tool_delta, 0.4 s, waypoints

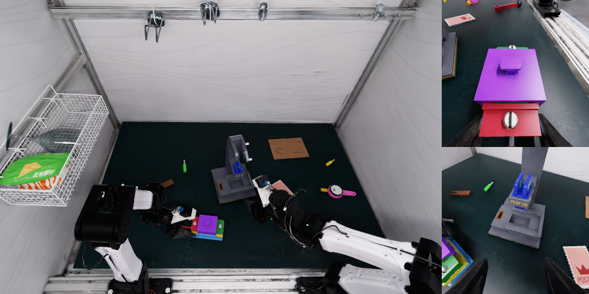R 127 739 383, -45 53 72, 85 1 52, 65. L -92 845 323, 87 49 -10, -12 1 -99, 66. Camera 877, 1 77 64, 100 -1 0

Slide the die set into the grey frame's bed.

R500500500500500500500 L527500485500500500487
